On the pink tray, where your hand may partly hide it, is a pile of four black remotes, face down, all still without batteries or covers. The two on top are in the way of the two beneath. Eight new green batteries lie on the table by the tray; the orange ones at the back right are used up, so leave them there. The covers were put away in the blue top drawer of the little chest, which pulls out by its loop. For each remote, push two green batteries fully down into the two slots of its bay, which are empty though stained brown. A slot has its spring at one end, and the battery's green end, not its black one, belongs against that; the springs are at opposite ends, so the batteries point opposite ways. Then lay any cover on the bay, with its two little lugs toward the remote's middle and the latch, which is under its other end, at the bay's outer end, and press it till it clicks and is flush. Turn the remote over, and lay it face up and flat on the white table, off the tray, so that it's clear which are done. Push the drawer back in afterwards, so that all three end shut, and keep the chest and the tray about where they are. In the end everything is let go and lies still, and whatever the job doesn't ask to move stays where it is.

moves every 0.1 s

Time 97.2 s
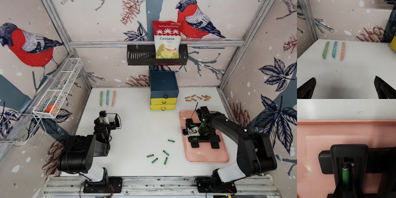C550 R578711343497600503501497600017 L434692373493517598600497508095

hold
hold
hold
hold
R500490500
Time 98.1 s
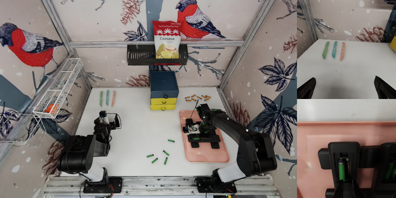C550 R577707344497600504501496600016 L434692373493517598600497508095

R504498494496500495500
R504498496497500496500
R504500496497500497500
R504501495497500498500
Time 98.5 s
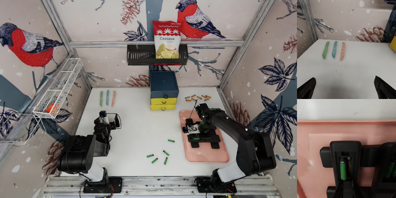C550 R577707344499600502501498600016 L434692373493517598600497508095

R504500495
R503500496
R503500497
R502500499
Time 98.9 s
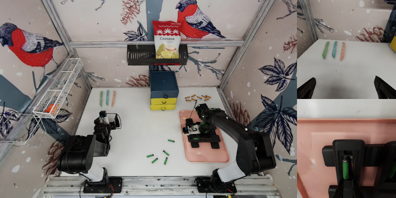C550 R578707343500600500501500600016 L434692373493517598600497508095

hold
hold
hold
R499502499500500500492
R497503498500500500492
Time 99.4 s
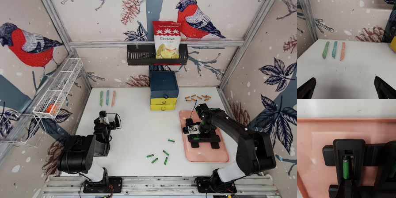C550 R578707343500600500501500600009 L434692373493517598600497508095

R497506498
R498509498
R498512498
R498512498
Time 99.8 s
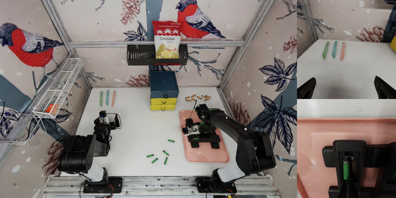C550 R578708343500600500500500600006 L434692373493517598600497508095

R498512499
R498512500
R498513500
R498512499
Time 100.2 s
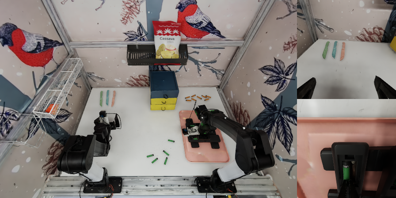C550 R578710343501600499500501600006 L434692373493517598600497508095

R498512498
R499513496500500500500
R499514495499500500500
R499516494498500500500
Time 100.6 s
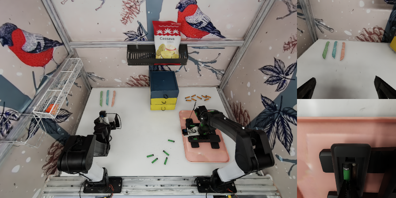C550 R578712343501600500500500600006 L434692373493517598600497508095

R499516493497500500500
R499515493
R499518491496500499500
R500520489495500499500
R500522488495500499500
R500525486494500499500
R501527485493500499500
R500500500500500500500
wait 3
R499490501
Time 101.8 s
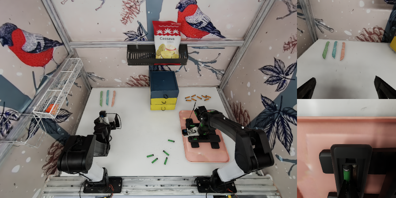C550 R578712343501600499500501600006 L434692373493517598600497508095

R498478501501501500500
R484475500501503500525
R470478498500505500525
R470486494500505500514
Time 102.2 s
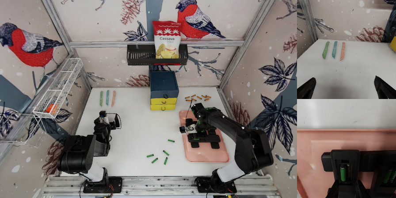C550 R572706344501600501500499600030 L434692373493517598600497508095

R468492494499508500500
R466498494498510500500
R463499496499510500500
R460500497500510501500
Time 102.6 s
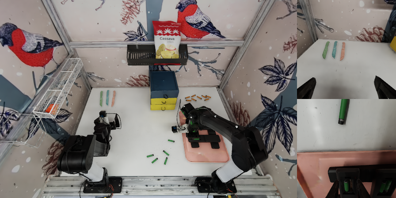C550 R560705343501600501505499600030 L434692373493517598600497508095

R460499498500511501500
R461499499500511501500
R460503499500511501500
R463507498500512501500
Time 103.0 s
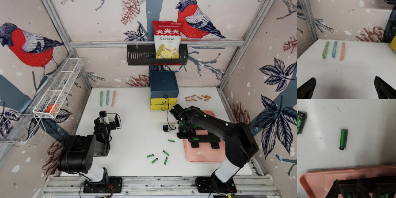C550 R548705343501600501511499599030 L434692373493517598600497508095

R465509498500511501500
R471512501501510501500
R476512503502508502500
R481512504502507502500
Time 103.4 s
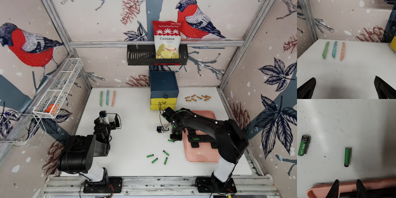C550 R540710341503600499518500598030 L434692373493517598600497508095

R484510504502506502500
R485508505502505503500
R486507505503503503500
R486506505503503503500
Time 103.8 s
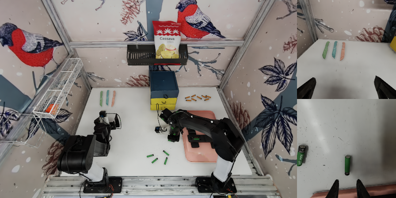C550 R537712341503600499522500598030 L434692373493517598600497508095

R486506504502502503500
R487507503502502502500
R489505503502502502500
R490502503502502502500
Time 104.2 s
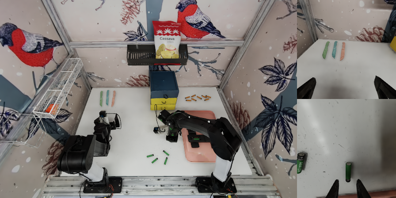C550 R535714341503600500523500597030 L434692373493517598600497508095

R492501503502501502500
R493500503
R494500503
R494500503
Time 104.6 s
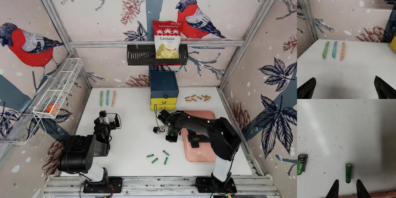C550 R535714341502600500524500597030 L434692373493517598600497508095

R495500502
R496500502
R498500501
hold
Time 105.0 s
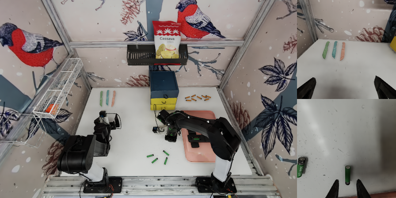C550 R534714342501600501524499597030 L434692373493517598600497508095

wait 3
R500503500
R499507500
R498509500
R498511500499500500500
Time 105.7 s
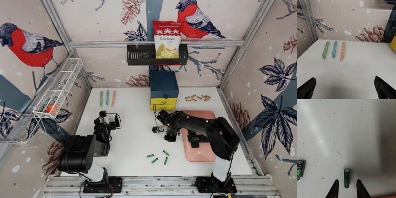C550 R533716343501600501524498597030 L434692373493517598600497508095

R499511499
R501512498
R501511497
R503512496
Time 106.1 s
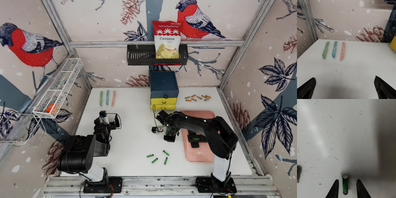C550 R532718343500600502524498597030 L434692373493517598600497508095

R503513496
R504511495
R503508495
R504506495
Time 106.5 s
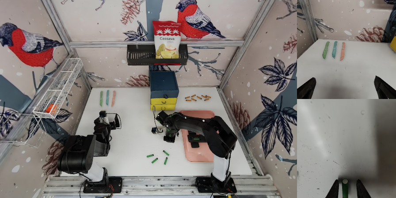C550 R532720344500600502524498597030 L434692373493517598600497508095

R504505495
R504505495
R504505494
R504504495
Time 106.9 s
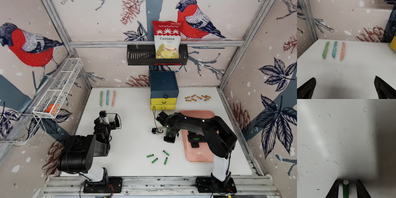C550 R533721343501600501524498597030 L434692373493517598600497508095

R502503497
R501501498
hold
hold
R500500499499500501470
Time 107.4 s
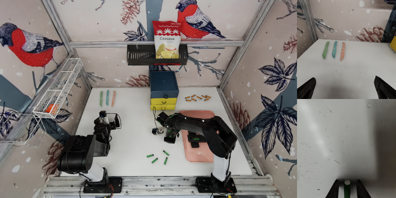C550 R533721342501600501524499597022 L434692373493517598600497508095

R500500499499500501470
R501500500499500500488
R501500500499500500492
R501500499499500500492
R500500500499500500492
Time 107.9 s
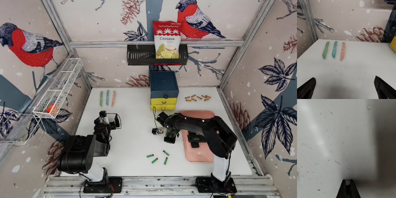C550 R533721342501600501524499597009 L434692373493517598600497508095

R500494499 L511497501499500500465
R500489499500499501492 L521493501499500500465
R499483499 L533489502498500500482
R500478501 L536484503
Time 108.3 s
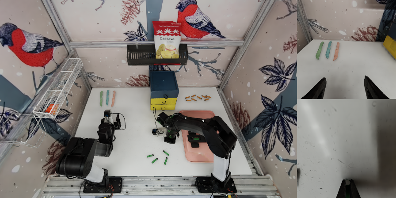C550 R533721341501600499524501597009 L443690373497518598600498504061

R499472503502499502492 L535485504497497500500
R498473505503499503492 L520493502496495500500
R498469505503498503492 L518495502495494500500
R499467505503498503492 L522495502494494500500
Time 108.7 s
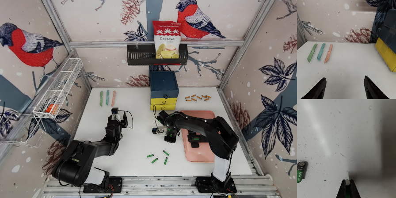C550 R533717341501600498524502597009 L454686374497520598600498504061

R500463505503497503492 L533490502495496500500
R501468504503498503492 L523490502497496500500
R505471503503497503492 L519491501496495500500
R510474503503497503492 L522492501496495501500
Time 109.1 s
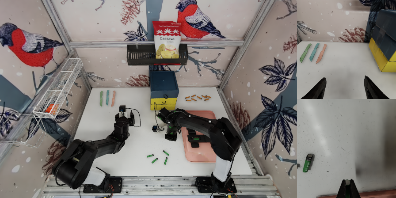C550 R533711342499600499522502598009 L465683374497522597600498504061

R513473503503496504492 L533488502496496501500
R510476503504497504492 L525491502497497500500
R513479501503496504492 L522496502495495501500
R516484499502495504492 L523500501494495502500
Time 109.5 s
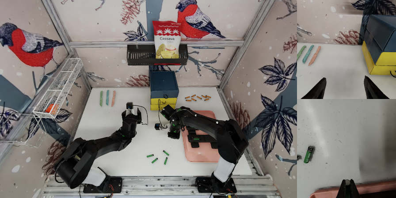C550 R535706343495600501521500598009 L474678375497522597600497503061

R521484499502494504492 L534496502494496502500
R516485500503495503492 L525497501495497502500
R516486500503494504492 L523498502495496502500
R519488500503493505492 L525500502494496503500
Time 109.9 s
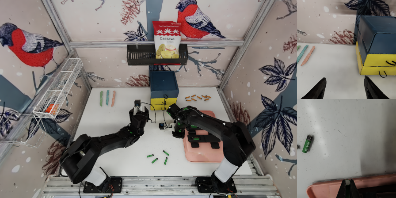C550 R542704343492600500517501599009 L486674376497526597600497504061

R525489500503493506492 L534497503493497503500
R518489503504494505492 L526499501494498502500
R517489503505493506492 L523501502493497503500
R519491503505492506492 L525506504492497504500
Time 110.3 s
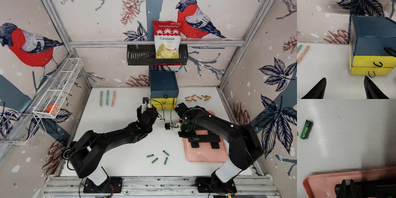C550 R549704343488599499514502599009 L497671378498529596600497503061

R524492501504491507492 L535505506491498504500
R518491504505493506492 L526505502493499503500
R515492504505492506492 L524507502492498503500
R517495503505491507492 L525509505490498504500
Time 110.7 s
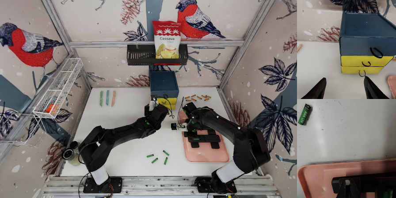C550 R557704343484599499510503600009 L509671380499535594600497503061

R520496502505491507492 L533508508489498504500
R517495503506493506492 L526509503491499504500
R512495504506492505492 L520512500491499504500
R509496504506492505492 L515514500491499505500
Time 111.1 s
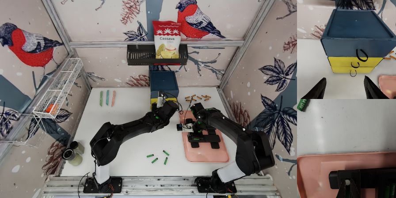C550 R563705343479598499505502600009 L518670383499540591600497503061

R509497503505493505492 L517512502491499504500
R509496503505494504492 L515511501492500504500
R506495503505495504492 L512511499493500504500
R505494503505495503492 L509511498494500504500
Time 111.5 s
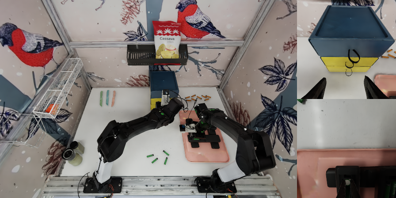C550 R566706343476597499502501600009 L523671384498545589600498503061

R504494502505496503492 L509511498494500503500
R504494502504497503492 L509510498495500503500
R504495502504497503492 L509509499495500503500
R505495502504497502492 L509509499495500503500
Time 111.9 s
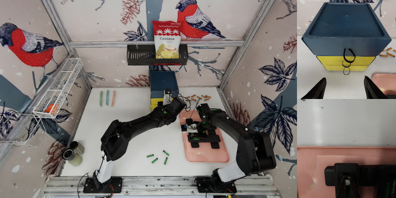C550 R568706344474597500500500600009 L526671385498547588600498503061

R503495501504497502492 L507508499496500503500
R501494501504498501492 L503509498496500503500
R500493502504498501492 L501509497497500503500
R500493502504499501492 L501508497497501502500
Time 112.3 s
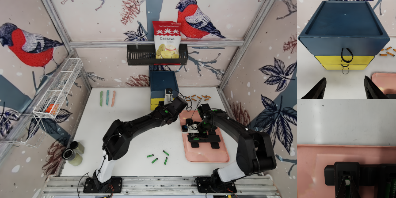C550 R568707344474597500499500600009 L527671385498548588600499503061

R500493502503499501492 L501507498498500502500
R500493502503499501492 L501507498498500502500
R500494501503499501492 L501506498
R500496501 L501505499
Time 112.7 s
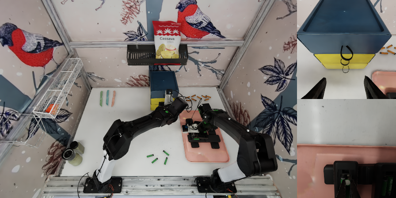C550 R568705344473596502498497600009 L527673384497550587600500503061

R500498500
hold
L500498501
L500498501
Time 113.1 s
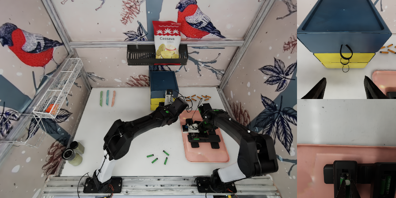C550 R568705344473596503497496600009 L528673384497550587600501503061

hold
hold
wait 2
R500502500 L499500503500500501492
R501503500 L499501506500500501492
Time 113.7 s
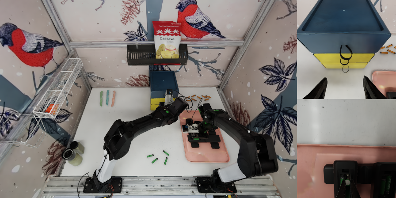C550 R568705344473596503497497600009 L528673385497550587600500503056

R501505501 L499501509500500500495
R501505501 L499501509
R500506502 L498501511
R500506502 L497500513
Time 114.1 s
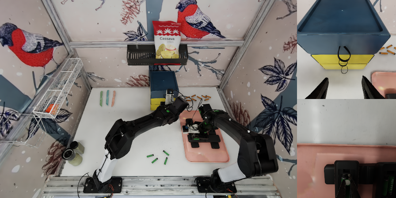C550 R569706344473596502498497600009 L529674386497550587600500503053

R500506502 L497500514
R501507502 L497500513
R501508502 L498501513
R501508502 L499501513
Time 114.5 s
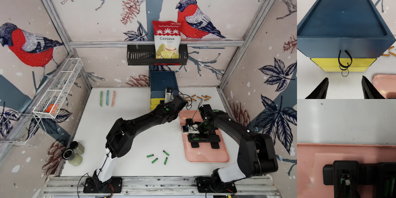C550 R569707344473596503498496600009 L528674389497550586600500504053

R501508501 L499500513
R501507501 L499500513
R501507501 L498499513
R500507501 L499499514
